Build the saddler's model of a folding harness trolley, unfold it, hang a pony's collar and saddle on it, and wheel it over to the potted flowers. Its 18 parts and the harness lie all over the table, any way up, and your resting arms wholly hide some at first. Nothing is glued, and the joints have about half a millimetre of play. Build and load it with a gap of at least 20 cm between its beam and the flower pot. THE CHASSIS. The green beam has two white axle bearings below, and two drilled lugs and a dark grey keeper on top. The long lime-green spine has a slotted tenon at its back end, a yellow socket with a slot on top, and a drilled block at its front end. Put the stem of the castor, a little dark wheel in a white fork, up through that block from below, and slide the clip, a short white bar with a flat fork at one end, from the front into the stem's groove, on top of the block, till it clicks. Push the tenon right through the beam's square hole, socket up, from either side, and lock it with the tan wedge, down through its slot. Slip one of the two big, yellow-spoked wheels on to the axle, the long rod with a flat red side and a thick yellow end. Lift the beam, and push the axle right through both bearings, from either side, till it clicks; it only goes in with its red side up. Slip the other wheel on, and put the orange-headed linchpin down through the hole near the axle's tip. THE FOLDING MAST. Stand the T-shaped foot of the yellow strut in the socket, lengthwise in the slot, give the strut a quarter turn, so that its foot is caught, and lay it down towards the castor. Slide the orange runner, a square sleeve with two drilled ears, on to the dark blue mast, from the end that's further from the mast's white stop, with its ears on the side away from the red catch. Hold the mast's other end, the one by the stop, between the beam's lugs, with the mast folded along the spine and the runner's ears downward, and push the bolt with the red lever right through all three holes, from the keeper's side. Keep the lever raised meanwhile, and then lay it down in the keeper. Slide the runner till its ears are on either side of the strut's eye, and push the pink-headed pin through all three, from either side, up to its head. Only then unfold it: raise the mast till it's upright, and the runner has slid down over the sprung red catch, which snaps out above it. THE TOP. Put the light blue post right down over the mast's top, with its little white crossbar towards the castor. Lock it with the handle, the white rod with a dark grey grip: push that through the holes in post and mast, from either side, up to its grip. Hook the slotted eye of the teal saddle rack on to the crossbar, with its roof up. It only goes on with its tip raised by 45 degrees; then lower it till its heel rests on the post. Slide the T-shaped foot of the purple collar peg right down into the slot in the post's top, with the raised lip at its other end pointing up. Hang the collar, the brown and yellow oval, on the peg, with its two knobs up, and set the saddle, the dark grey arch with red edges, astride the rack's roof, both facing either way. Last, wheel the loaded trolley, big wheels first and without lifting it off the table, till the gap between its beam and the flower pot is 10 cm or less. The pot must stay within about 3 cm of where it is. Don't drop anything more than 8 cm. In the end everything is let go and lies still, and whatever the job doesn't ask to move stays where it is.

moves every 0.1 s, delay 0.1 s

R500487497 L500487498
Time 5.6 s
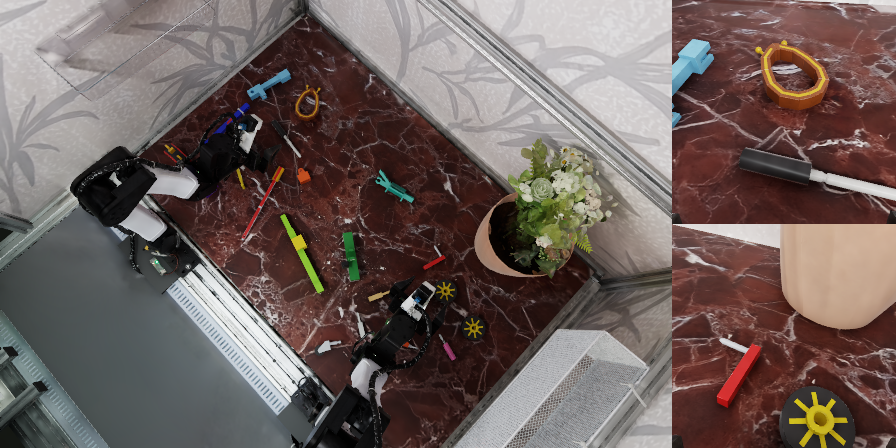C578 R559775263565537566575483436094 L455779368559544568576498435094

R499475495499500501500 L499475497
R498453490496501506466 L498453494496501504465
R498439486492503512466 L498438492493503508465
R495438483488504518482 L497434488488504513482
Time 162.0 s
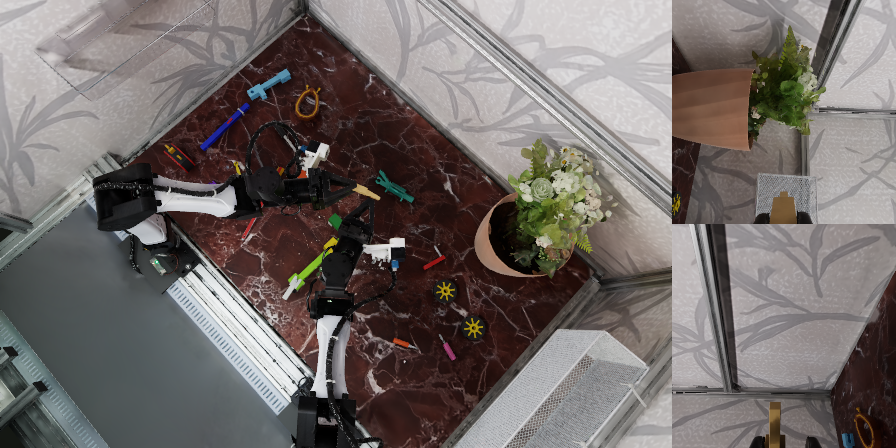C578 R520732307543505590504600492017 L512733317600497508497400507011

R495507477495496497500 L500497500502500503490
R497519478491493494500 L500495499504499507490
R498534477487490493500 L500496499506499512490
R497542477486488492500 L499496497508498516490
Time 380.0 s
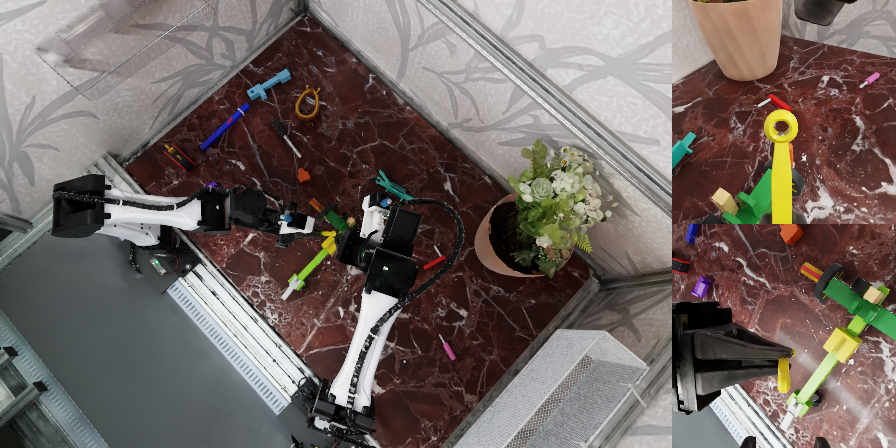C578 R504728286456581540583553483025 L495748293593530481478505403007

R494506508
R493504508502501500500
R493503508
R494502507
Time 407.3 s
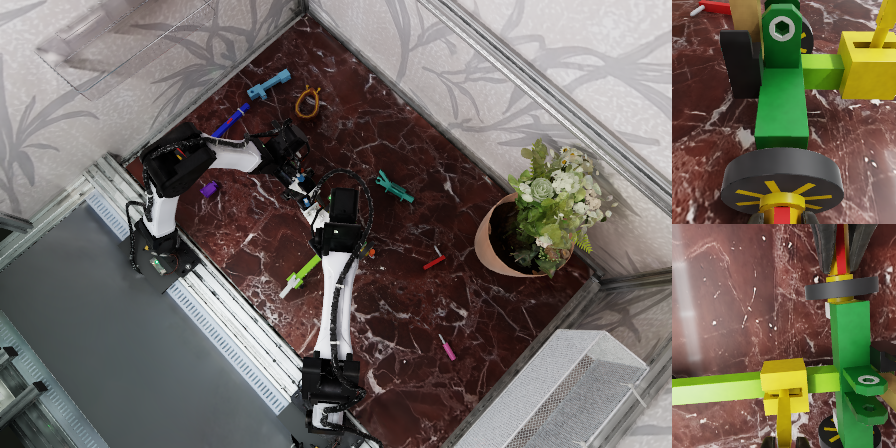C578 R496761293485597518579500562007 L492785318566538436431500428016

R503502501500527499494
R504502500500530500493
R504502500500531500493
R504502500499532501493
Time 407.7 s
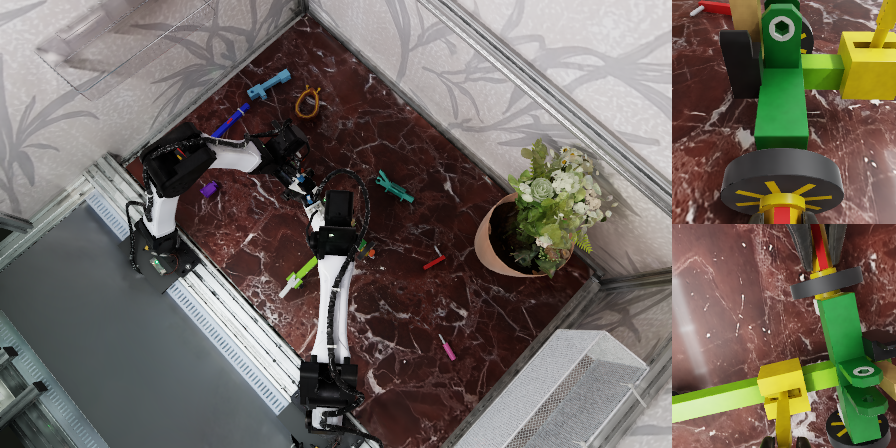C578 R496761293490597521588499548008 L492785318566538436430500428016

R505502500499530501493
R503502499499524500493
R502502498499515499493
R501502498499509499493
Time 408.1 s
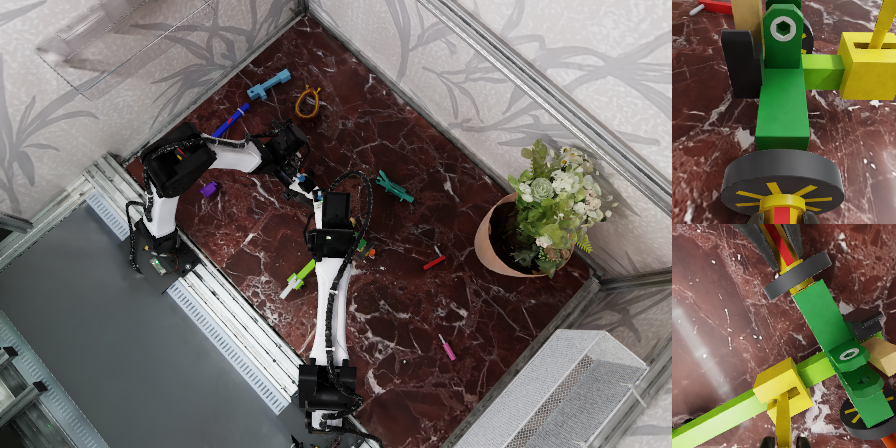C578 R497761293494597523597500524008 L492785318566538436431499428016

R501502498499505499493
R501502498499503499493
R501502498
R500502498
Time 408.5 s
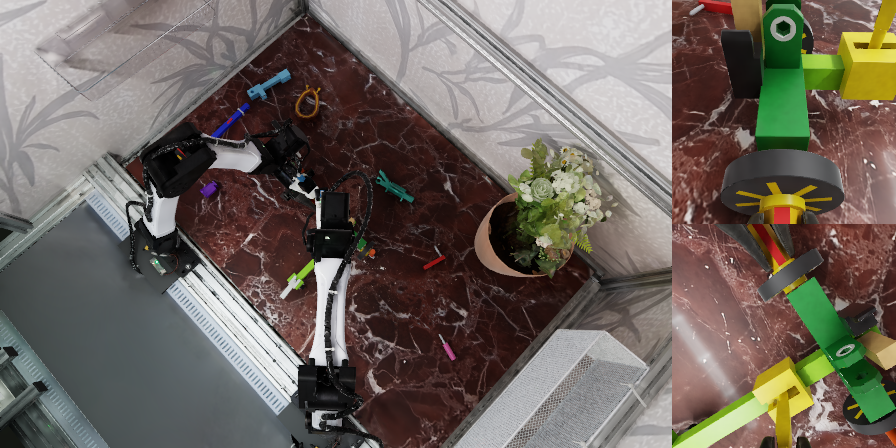C578 R497761294495597524598500519008 L492785318566538436431499428016

R500502498
R500502498
R501502498
R501502498
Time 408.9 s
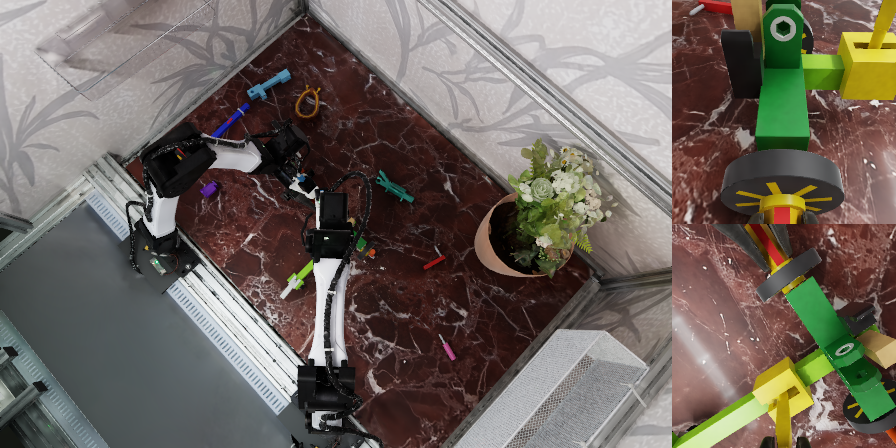C578 R497761293496597524598500518008 L492785318566538436431499428016

R501502498
R501502498
R501502499
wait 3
R502501498504500501493
R503501496508500503493
R502501496510505503493
R500501497509509503493
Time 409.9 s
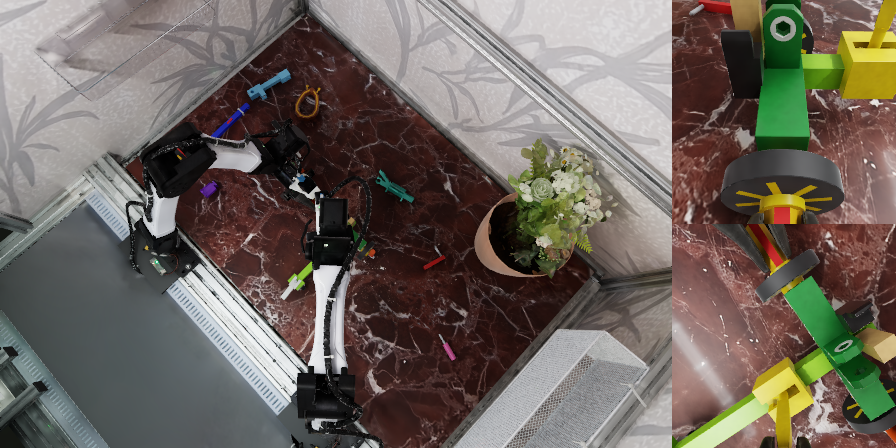C578 R497761292496596529598498518008 L492785318566538436431499428016

R501501499505515503493
R500501500502520503493
R501501501501524502493
R500501500500525501493
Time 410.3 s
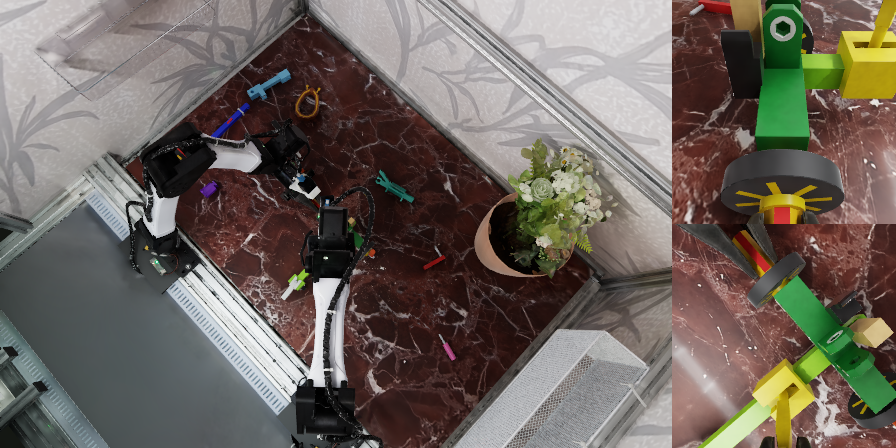C578 R498761292498594535600500505008 L492785318566538436431499428016

R500501499500526501493
R501501499500527501493
R501501499500527502493
R501501500499527502493
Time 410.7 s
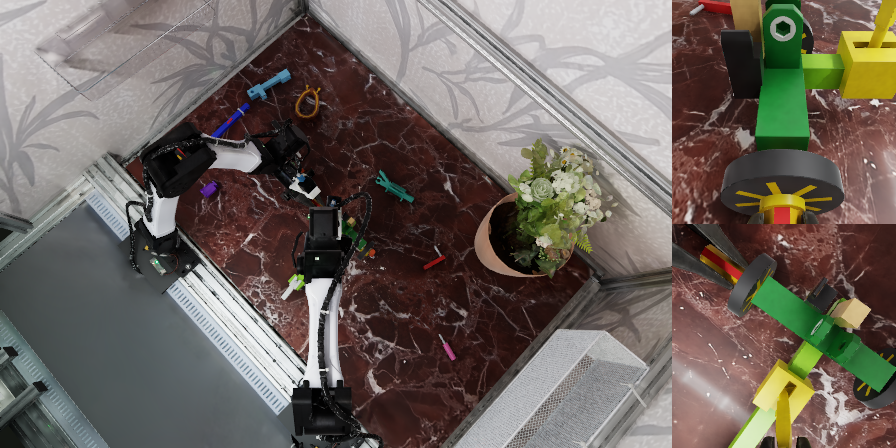C578 R497761292507593535598500481008 L492785318566538436431499428016

R500501501499527501493
R500501502500527501493
R500501501500527501493
R500501502500527501493
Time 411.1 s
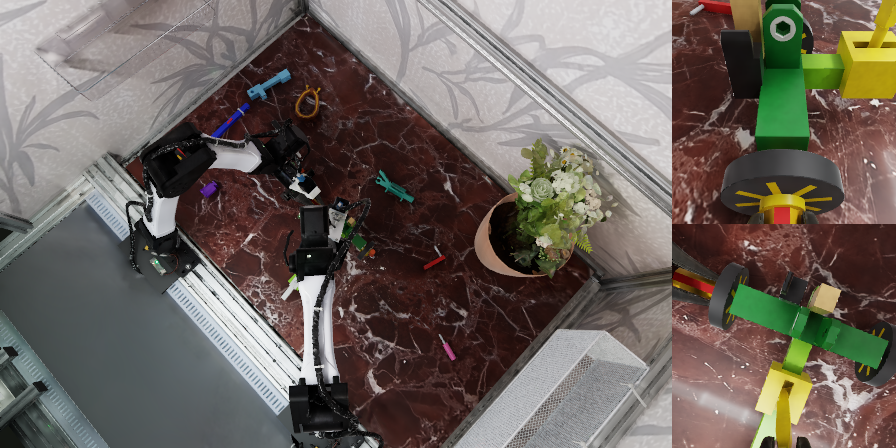C578 R497761292515593533590500457008 L492785318566538436431499428016

R500501502499527501493
R500501502499527501493
R499501500503523499493
R497501498505520497493
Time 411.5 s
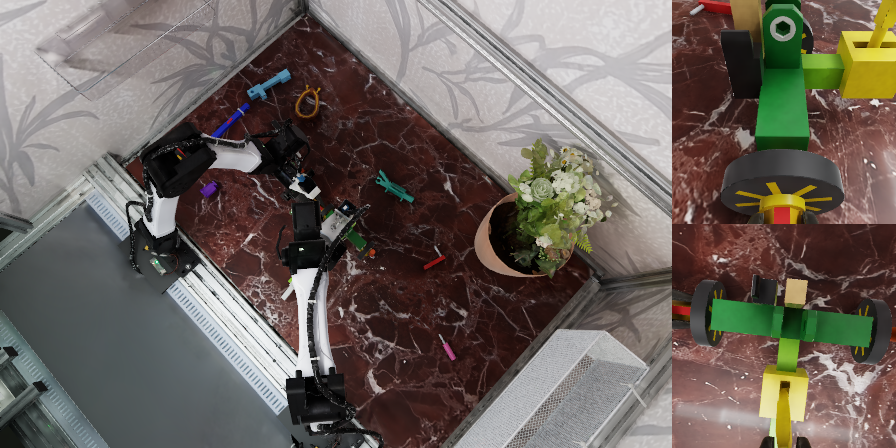C578 R497761292523593528577500436008 L492785318566538436431499428016

R495502496510513492493
R493502494514508489493
R493503493517505487493
R493503494517504487493
